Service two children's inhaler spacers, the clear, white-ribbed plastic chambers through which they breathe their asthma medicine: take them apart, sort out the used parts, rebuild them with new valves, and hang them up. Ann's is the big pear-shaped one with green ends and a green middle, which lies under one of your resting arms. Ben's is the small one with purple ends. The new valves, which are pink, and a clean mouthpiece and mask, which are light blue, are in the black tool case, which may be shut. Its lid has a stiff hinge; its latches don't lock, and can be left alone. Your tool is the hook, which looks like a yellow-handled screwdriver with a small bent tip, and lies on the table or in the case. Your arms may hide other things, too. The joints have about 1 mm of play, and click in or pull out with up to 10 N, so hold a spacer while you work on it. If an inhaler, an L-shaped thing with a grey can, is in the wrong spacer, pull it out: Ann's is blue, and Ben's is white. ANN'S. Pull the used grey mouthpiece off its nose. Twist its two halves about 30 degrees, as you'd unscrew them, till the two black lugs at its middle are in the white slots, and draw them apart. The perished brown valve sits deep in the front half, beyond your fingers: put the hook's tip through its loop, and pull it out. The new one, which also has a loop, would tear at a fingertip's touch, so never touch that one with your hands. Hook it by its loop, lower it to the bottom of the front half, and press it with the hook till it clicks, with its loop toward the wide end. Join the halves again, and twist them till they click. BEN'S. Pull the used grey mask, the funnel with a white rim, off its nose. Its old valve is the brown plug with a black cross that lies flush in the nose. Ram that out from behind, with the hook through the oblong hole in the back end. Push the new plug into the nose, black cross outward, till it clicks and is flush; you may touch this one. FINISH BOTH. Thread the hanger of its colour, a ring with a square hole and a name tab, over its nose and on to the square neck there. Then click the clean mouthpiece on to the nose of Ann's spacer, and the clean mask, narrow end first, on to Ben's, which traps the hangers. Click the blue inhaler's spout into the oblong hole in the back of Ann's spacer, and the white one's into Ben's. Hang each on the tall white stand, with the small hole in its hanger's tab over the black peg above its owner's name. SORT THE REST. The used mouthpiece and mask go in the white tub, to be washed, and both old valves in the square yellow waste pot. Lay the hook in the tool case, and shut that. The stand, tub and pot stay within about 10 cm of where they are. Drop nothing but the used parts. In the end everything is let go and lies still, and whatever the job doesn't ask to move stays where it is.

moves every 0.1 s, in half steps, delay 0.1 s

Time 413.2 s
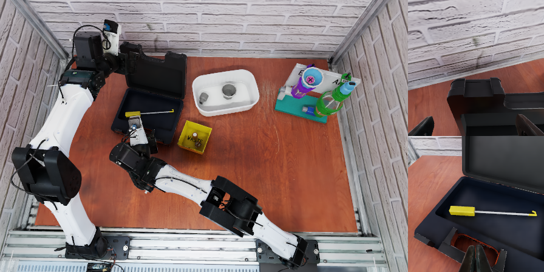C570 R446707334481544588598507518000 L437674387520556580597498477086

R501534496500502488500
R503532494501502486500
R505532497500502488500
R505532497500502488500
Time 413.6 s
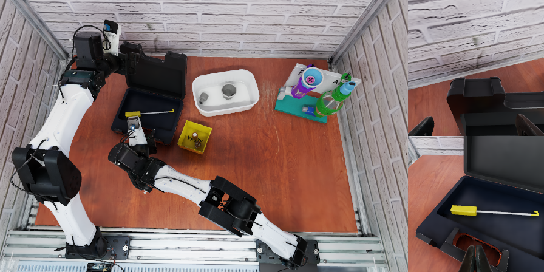C570 R446708334481544588598507518000 L437675387520557580597498477086

R505532497500502488500
R503530496500502488500
R503518496499502492500
R502504498
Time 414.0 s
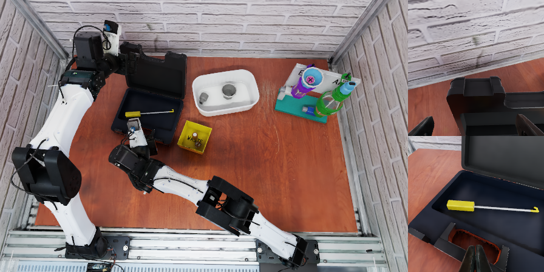C570 R446712333484546587598501518000 L437675387520557580597498477086

R502494500
R500492502
R500492502
R500494502
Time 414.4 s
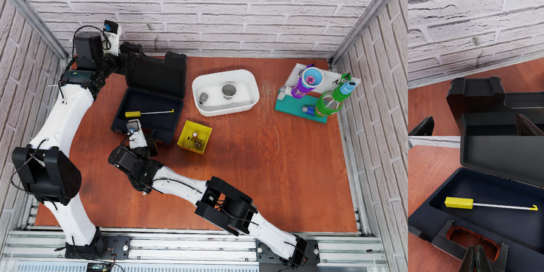C570 R446712333484545588599501517000 L437675387520557580597498477086

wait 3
R504512513 L507512519
R508524522 L512524535
R508528526 L515528539
R505536519 L517532542
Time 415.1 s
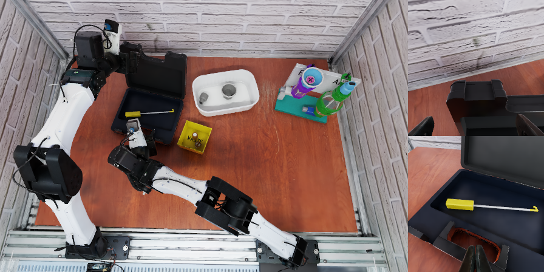C570 R446712334484545588598501517000 L437676389520556580597498477086

R505542515 L516526535
R503540509 L516514535
R501538506 L517510531
R501536504 L517510528
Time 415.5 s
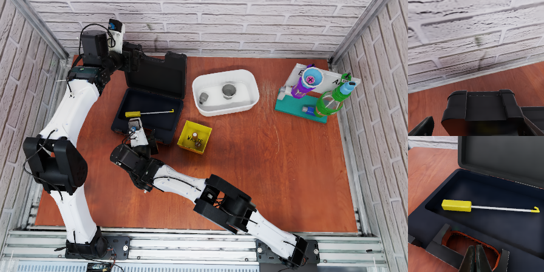C570 R447714335485544588599502516000 L437680394520557580597499477086

R501542504 L515508519
R503546505 L512508510
R504550503 L511506506
R506548503 L511504506
